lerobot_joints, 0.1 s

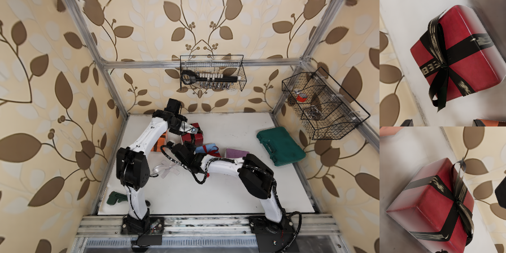R joints 59 122 86 -5 46 -30, 380 96 133, 89 9 -45, 44 -45 78, 0. L joints -21 110 103 -51 9 93, 452 109 195, 43 -33 -84, -77 35 -54, 47. Camera -109 63 885, 64 1 -77, -1 -100 -2
{"right_j1.pos": 59.1, "right_j2.pos": 122.0, "right_j3.pos": 86.5, "right_j4.pos": -4.7, "right_j5.pos": 46.3, "right_j6.pos": -30.1, "right_grip.pos": 0, "left_j1.pos": -20.6, "left_j2.pos": 110.2, "left_j3.pos": 103.3, "left_j4.pos": -50.6, "left_j5.pos": 9.5, "left_j6.pos": 93.3, "left_grip.pos": 51}

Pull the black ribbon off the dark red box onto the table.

{"right_j1.pos": 56.0, "right_j2.pos": 126.4, "right_j3.pos": 91.2, "right_j4.pos": -3.0, "right_j5.pos": 44.0, "right_j6.pos": -32.9, "right_grip.pos": 0, "left_j1.pos": -22.6, "left_j2.pos": 122.0, "left_j3.pos": 117.3, "left_j4.pos": -57.6, "left_j5.pos": 5.1, "left_j6.pos": 91.9, "left_grip.pos": 50}
